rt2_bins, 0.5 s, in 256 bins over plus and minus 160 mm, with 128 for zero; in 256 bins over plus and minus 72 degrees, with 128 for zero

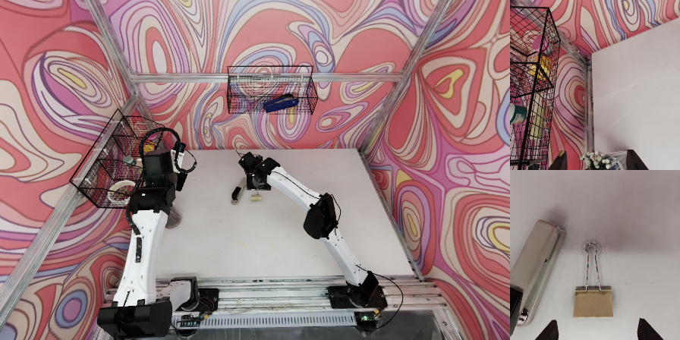R 437 49 98, 41 4 -91, -1 -100 -4, 62. L 342 355 331, 80 26 -54, -4 -87 -49, 42. Camera -124 67 892, 64 -1 -77, -1 -100 0

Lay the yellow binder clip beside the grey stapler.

0 128 128 128 128 128 128 83 128 127 128 128 128 128 143
